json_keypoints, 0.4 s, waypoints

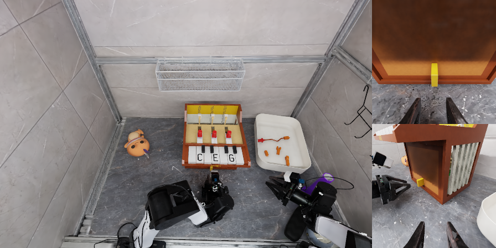R 268 -225 132, 60 78 -15, 79 -61 -2, 30. L 302 20 64, 98 4 -21, 4 -100 -1, 33. Camera -102 92 877, 67 7 -73, 8 -100 -2
{"right": {"points": [195.5, -318.4, 150.0, 248.5, -209.3, 132.6, 287.6, -239.8, 131.7]}, "left": {"points": [184.8, 15.6, 90.0, 302.9, -6.5, 64.1, 300.9, 46.8, 64.5]}}

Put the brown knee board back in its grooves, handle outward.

{"done": true}
